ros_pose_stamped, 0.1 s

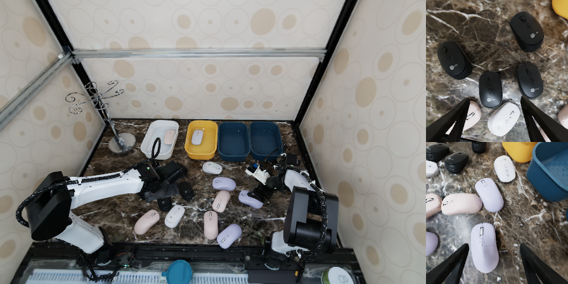R 261 -260 77, 29 56 -77, 86 -51 -5, 82. L 227 122 81, 35 9 -93, 30 -95 2, 84. Camera -167 -97 858, 66 2 -75, 2 -100 0
right_pose: {position: {x: 0.2611, y: -0.2598, z: 0.0766}, orientation: {x: -0.822, y: -0.460, z: -0.279, w: 0.187}}
right_gripper: {position: 0.0824}
left_pose: {position: {x: 0.2269, y: 0.1223, z: 0.0815}, orientation: {x: -0.971, y: -0.153, z: -0.184, w: 0.017}}
left_gripper: {position: 0.0841}

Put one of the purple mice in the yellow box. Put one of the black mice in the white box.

right_pose: {position: {x: 0.2320, y: -0.2570, z: 0.0822}, orientation: {x: -0.771, y: -0.529, z: -0.291, w: 0.203}}
right_gripper: {position: 0.0837}
left_pose: {position: {x: 0.2254, y: 0.1326, z: 0.0824}, orientation: {x: -0.963, y: -0.179, z: -0.198, w: 0.039}}
left_gripper: {position: 0.0855}
